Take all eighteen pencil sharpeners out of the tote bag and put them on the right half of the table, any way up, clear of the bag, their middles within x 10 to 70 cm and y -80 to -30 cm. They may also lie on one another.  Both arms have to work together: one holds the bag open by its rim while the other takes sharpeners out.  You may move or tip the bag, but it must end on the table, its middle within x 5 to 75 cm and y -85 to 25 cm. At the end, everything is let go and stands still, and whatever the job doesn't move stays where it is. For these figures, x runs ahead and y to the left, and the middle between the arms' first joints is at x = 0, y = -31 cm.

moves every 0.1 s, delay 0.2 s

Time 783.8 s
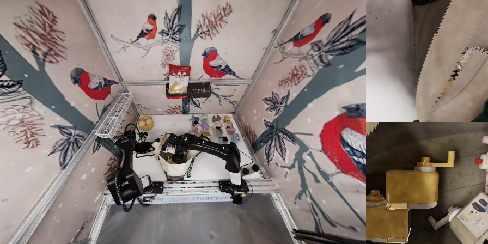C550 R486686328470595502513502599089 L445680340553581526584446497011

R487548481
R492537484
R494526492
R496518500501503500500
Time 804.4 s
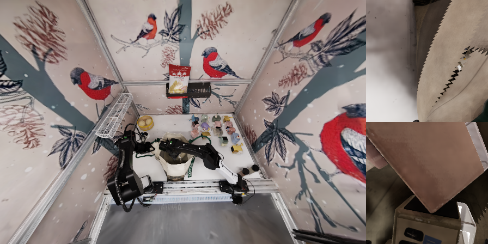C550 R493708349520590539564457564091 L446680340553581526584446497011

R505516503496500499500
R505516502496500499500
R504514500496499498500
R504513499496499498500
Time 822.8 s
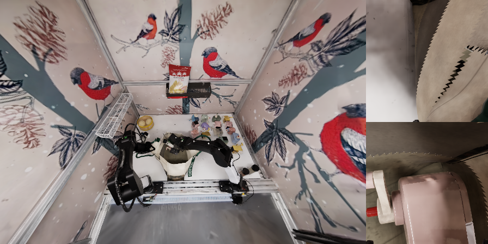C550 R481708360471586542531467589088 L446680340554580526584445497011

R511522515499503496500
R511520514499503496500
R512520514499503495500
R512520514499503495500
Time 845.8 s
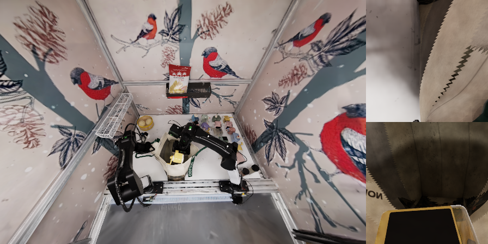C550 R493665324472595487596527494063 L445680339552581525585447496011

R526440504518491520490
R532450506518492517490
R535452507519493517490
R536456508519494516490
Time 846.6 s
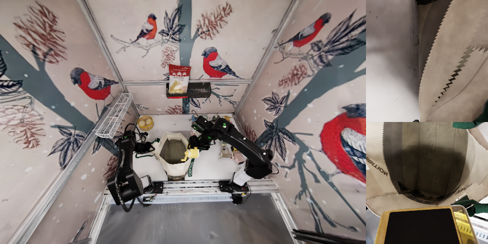C550 R516645324458591502590542512063 L445680339552581526584446497011

R540472507517499509490
R541475506517501507490
R542479505517502505490
R543482504516502503490
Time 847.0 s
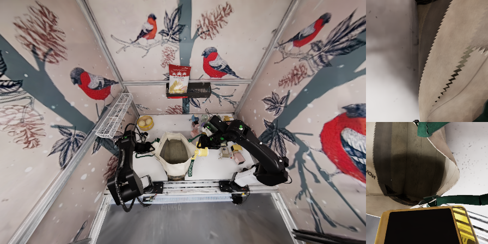C550 R530643325457590512590541515063 L445680340553581526584446497011

R541490505515502501490
R540497505513502499490
R538503504512502497490
R532509504510501497490
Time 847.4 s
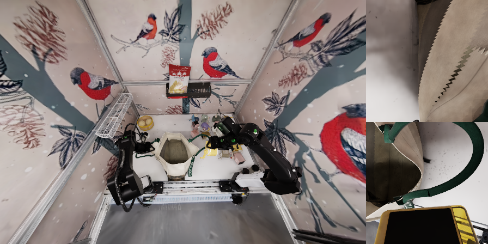C550 R544644326463590521593535513063 L445680340553581526584446497011

R527513505509501496490
R524517506508500496490
R520518508508499497490
R517519510508499498490
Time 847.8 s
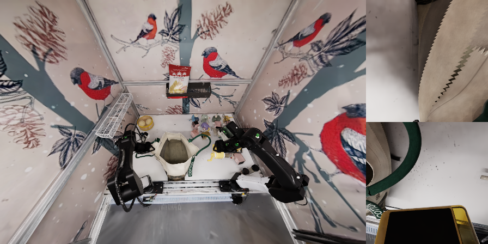C550 R556653325475595521597524509063 L445680340553581526584446497011

R515520510508499498490
R513520512507499499490
R514521513506499499490
R514522513506499499490
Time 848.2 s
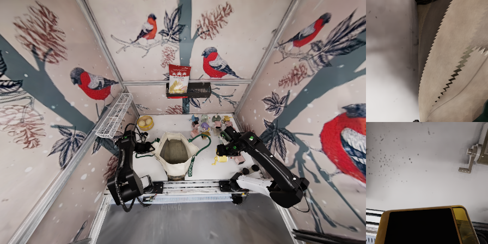C550 R564666324486598516599513507063 L445680340553581526584446497011

R513523513505499499490
R513524513505499499490
R513524514505499499490
R513526515504499500490
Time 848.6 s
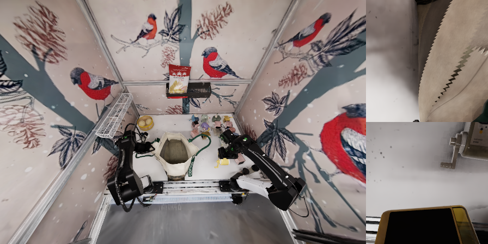C550 R571679324495600508600505504063 L445680340553581526584446497011

R513527515503499500490
R513528516503499500490
R509529516504498501490
R505527517506498502490
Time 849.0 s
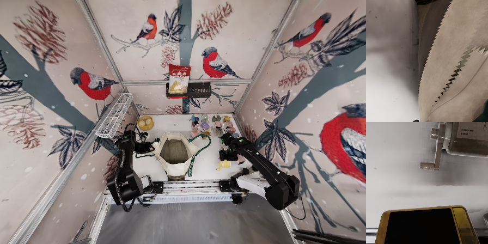C550 R578691324500600501600500501063 L445680340553581526584446497011

R501523518508498503490
R499517520509498503490
R498510521510498503490
R498507520510499503490
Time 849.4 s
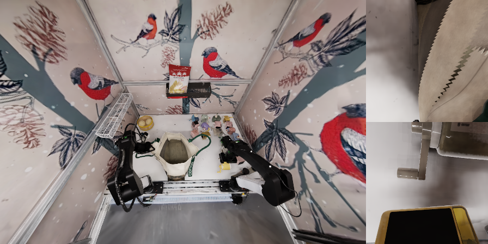C550 R581703323503600495600497501063 L445680340553581526584446497011

R497505519510499504490
R497504517509499503490
R497503516509499503490
R496502516509499503490
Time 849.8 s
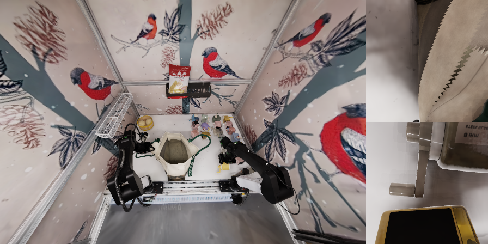C550 R581708324503600495600497501063 L445680340553581526584446497011

R496502515509499503490
R496502516508499503490
R496500516509499503490
R496497516509499503490
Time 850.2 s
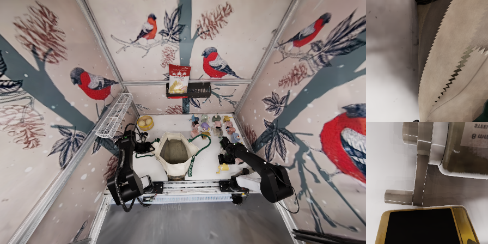C550 R581711324503600496600497501063 L445680340553581526584446497011

R496494516509499503490
R496493516509499503490
R497492516509499503490
R497492514508499503490
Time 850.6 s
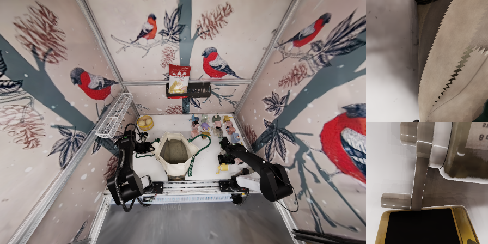C550 R581712324503600496600497501063 L445680340553581526584446497011

R497493511506500503490
R498495508503500502490
R498497505
R498497504
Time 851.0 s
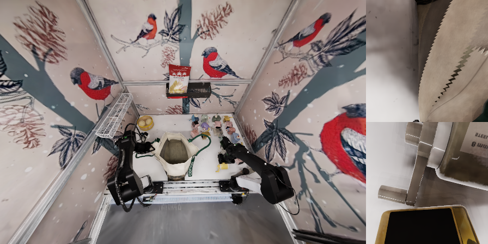C550 R581711326501600502600499502063 L445680340553581526584446497011

R498498503
hold
hold
R500501498
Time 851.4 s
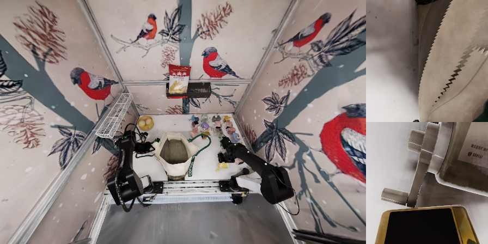C550 R581710328501600504600499502063 L445680340553581526584446497011

R500501498
R500501498
R500501498
hold
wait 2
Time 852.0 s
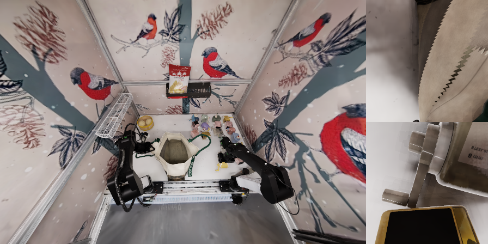C550 R581710328500600503600500502063 L445680340553581526584446497011

R500498499500500500520 L500500499500500500525
R500496500500500500520 L500500499500500500526
R500495500500500500518 L500501499500500501516
R500494500
R501482498 L492489495
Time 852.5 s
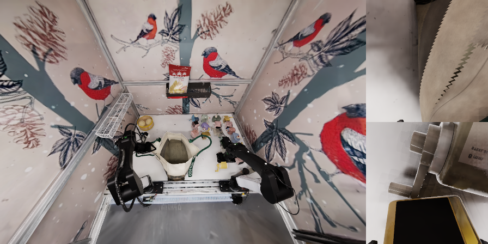C550 R581710328500600504600500502081 L446680340553581526584446496035

R501468497 L484477492
R505448498 L479463492507500507500
R510436496 L480457491511501512500
R515441492496500498500 L488467490511503514500
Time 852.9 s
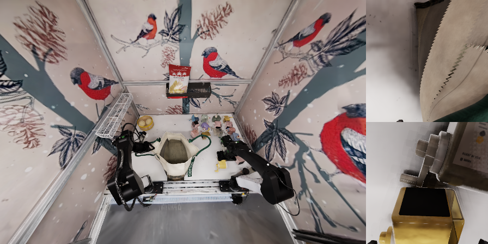C550 R580703330500600505600500502082 L442675340551581529585448495035

R518451488494499498500 L492475491510502514500
R517464485492498498500 L494486494508501513500
R515474486492498498500 L493491497506500511500
R510480488493497499500 L492487501509499514500
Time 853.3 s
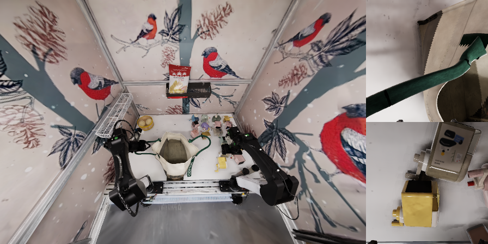C550 R584682334499600510600501500082 L439664338543581540590459487035

R508484490494497499500 L490481504513499519500
R505491492495497499500 L489478506515498520500
R503497493496498499500 L488479507514497518500
R501501493497498500500 L487484508510495515500
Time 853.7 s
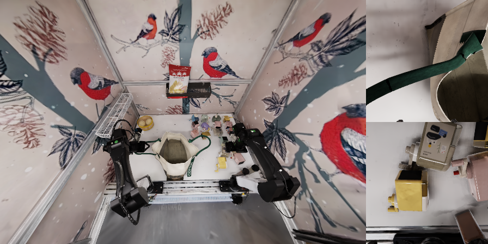C550 R587675333500600506600500500082 L438661337533582547594472483035

R501501495 L488487509508495513500
R501501496 L489489509507495510500
R500501497 L489487508508495510500
R500501497 L489486508508495510500
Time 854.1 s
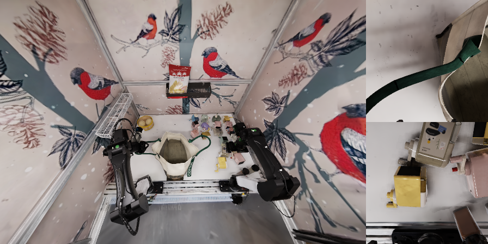C550 R588674332500600504600500502082 L437657337523581554597486480035

R500501498 L490485508508495511500
R500501498 L491487508507495508500
L491489507506495506500
L491491507505495504500
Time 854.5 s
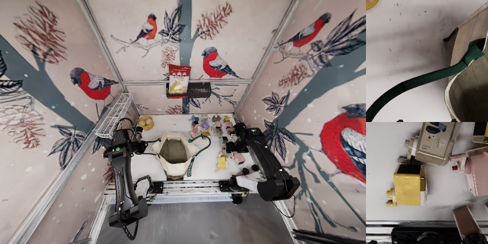C550 R588674331500600504600500502082 L436655338516580558598494480035

L493492507504496503500
L493492507504496503500
L494492506504496503500
L495493506503497502500
